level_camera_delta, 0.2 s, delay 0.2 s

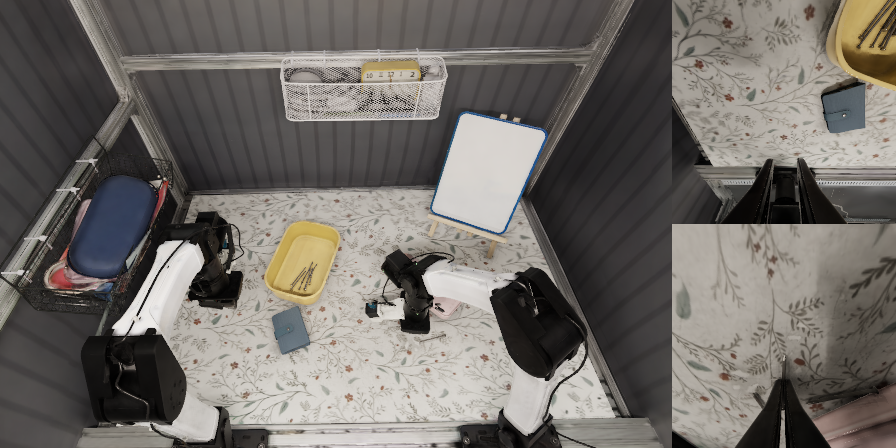R 168 876 363, 1 100 -4, 11 4 99, 2. L -267 741 363, 0 100 -3, 100 0 -1, 23. Camera 890, -2 78 62, 100 2 0

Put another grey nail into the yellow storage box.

R497439507503501501498 L498500495501498501501
